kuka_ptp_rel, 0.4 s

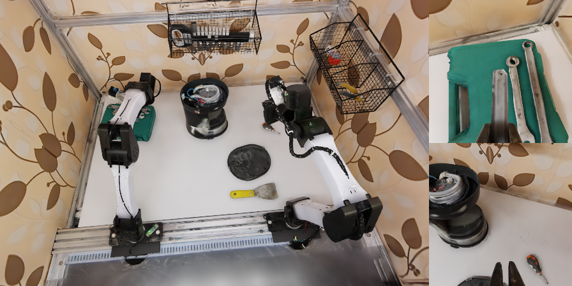R joints 10 65 67 -32 -9 -6, 349 -216 304, 81 31 -50, 35 -94 0, 6. L joints -10 130 119 -65 -44 -76, 503 348 147, 29 68 -68, 94 -32 8, 14. Camera -190 -1 956, 52 -2 -86, -8 -100 -2

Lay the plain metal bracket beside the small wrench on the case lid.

R: GRIP(5.5)
L: PTP_REL {A1 1.55, A2 4.33, A3 1.68, A4 -0.07, A5 -0.27, A6 -4.07}
L: GRIP(0.0)
